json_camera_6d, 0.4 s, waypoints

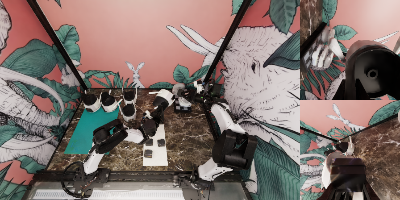R 221 -33 730, -73 -23 65, 55 37 75, 41. L 80 64 765, 42 -75 51, -35 -66 -67, 17. Camera 795, 1 -64 -77
{"right": {"position": [0.221, -0.033, 0.730], "rotation": [0.408, -0.902, 0.141, 0.554, 0.367, 0.747], "gripper": 0.041}, "left": {"position": [0.080, 0.064, 0.765], "rotation": [-0.833, -0.102, 0.544, -0.354, -0.656, -0.666], "gripper": 0.017}}

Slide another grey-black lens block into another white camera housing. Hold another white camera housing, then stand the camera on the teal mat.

{"right": {"position": [0.217, -0.040, 0.717], "rotation": [0.392, -0.914, 0.103, 0.542, 0.320, 0.777], "gripper": 0.000}, "left": {"position": [0.080, 0.056, 0.753], "rotation": [-0.808, -0.096, 0.581, -0.406, -0.625, -0.667], "gripper": 0.000}}
